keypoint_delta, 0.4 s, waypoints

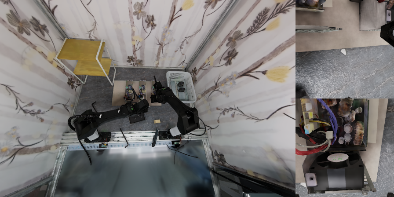R 156 781 308, 1 99 13, 100 -1 3, 86. L 52 776 230, 49 82 31, 86 -51 1, 0. Camera 856, 8 92 39, 100 -8 0

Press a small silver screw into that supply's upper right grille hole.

R497521505504499502495500502 L500500500
